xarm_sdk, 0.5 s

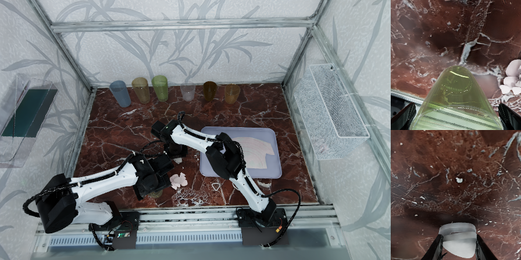R 278 50 26, -1 -1 -100, 15 -99 1, 37. L 115 139 62, -1 0 -100, 43 -90 -1, 94. Camera -132 -36 963, 51 0 -86, -2 -100 -1
right.set_servo_cartesian([277.8, 49.9, 25.9, 179.5, 0.9, 8.5])
right.set_gripper_position(330)
left.set_servo_cartesian([115.2, 138.9, 62.2, -179.7, 0.3, 25.4])
left.set_gripper_position(840)

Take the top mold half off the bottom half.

right.set_servo_cartesian([264.6, 22.6, 56.3, 179.5, 0.9, 8.5])
right.set_gripper_position(217)
left.set_servo_cartesian([119.0, 143.2, 119.8, -179.6, 0.3, 25.2])
left.set_gripper_position(850)
